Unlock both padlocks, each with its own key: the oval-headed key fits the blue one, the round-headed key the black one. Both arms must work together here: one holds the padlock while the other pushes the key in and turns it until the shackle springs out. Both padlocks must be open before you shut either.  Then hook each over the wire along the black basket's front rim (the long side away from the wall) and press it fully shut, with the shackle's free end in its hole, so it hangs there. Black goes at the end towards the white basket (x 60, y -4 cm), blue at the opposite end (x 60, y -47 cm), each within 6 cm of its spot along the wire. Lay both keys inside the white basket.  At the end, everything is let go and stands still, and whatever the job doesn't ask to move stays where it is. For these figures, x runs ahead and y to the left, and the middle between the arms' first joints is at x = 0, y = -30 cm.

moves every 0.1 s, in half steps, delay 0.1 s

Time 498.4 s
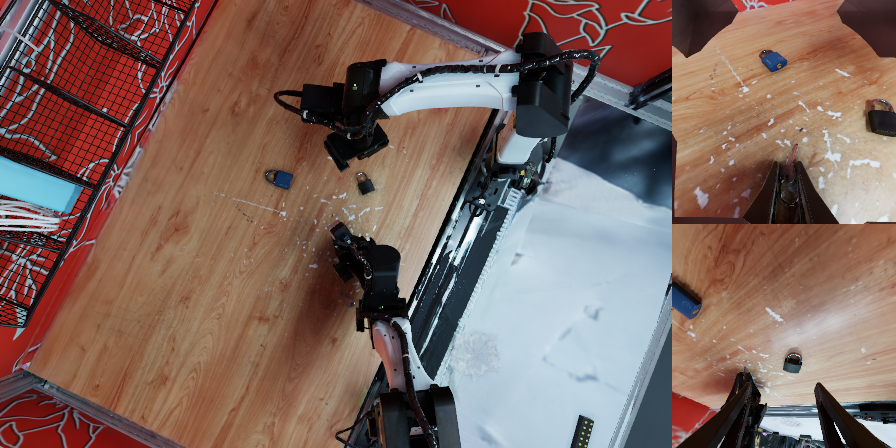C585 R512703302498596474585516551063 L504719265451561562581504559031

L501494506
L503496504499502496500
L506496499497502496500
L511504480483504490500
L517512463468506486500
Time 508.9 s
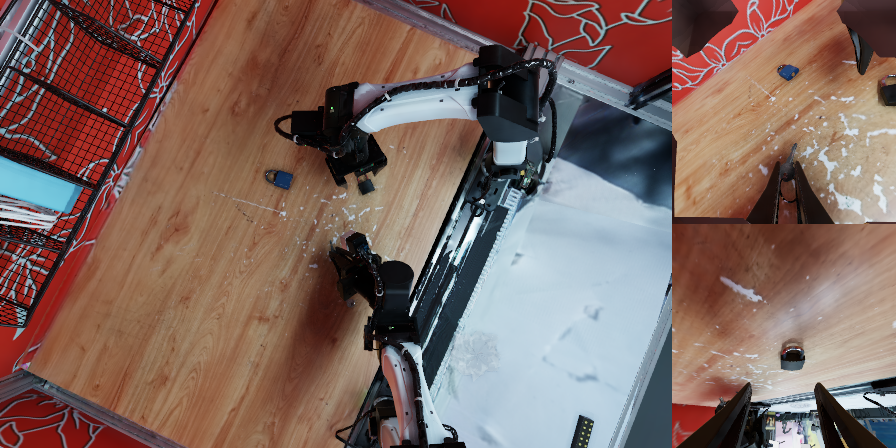C585 R516710294516592465591500541063 L502709255439555557579536549015

L483396541538492515490
L485398540540492511490
L486400542540492511490
L486400542542492508490
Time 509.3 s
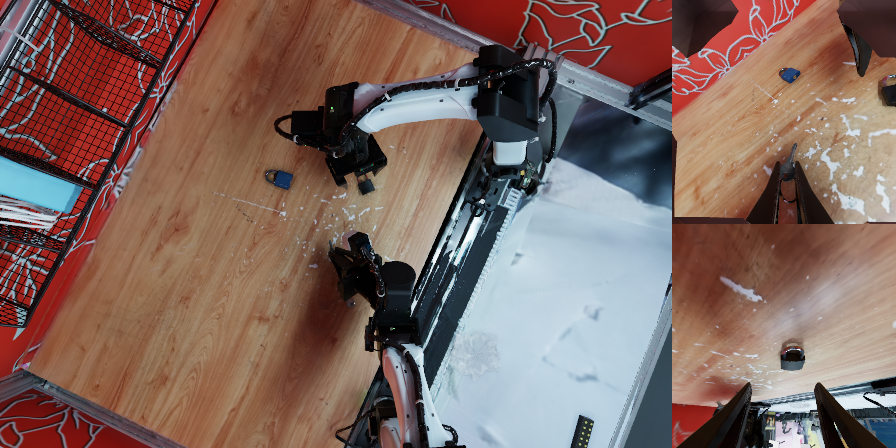C585 R516710294516592465591500541063 L501708255437553557578540549015

L487406540539494507490
L492426533533496506490
L495454523523498503490
L498478512512498500490
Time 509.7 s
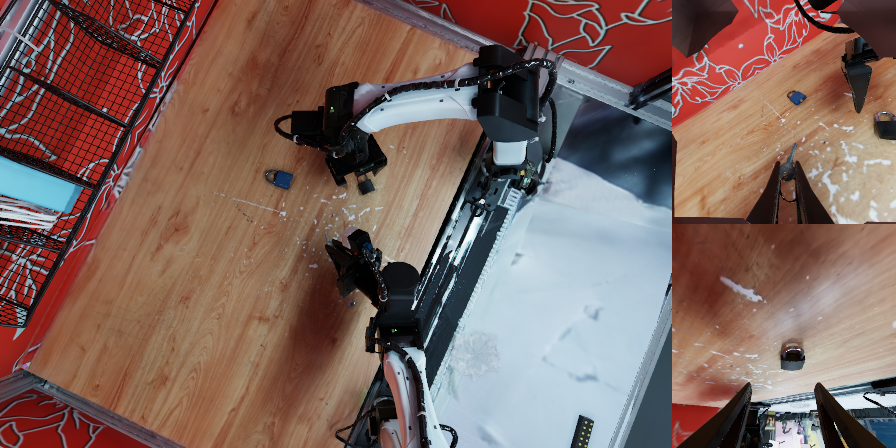C585 R516710294516592465591500541063 L500698259434543561575535556015

L499490508508500499490
L501496506
hold
L500504502
